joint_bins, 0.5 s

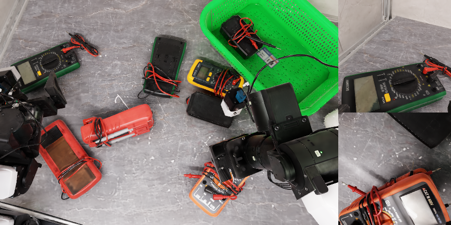R joints 31 93 81 -64 -9 -2, 279 -102 159, 12 26 -96, 57 -81 -15, 88. L joints 6 86 9 61 -15 -9, 338 387 90, 89 37 -27, 40 -91 9, 88. Camera 153 3 750, 28 7 -96, 25 -97 0

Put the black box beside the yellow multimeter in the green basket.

125 156 149 137 124 53 255 128 128 128 128 128 128 255
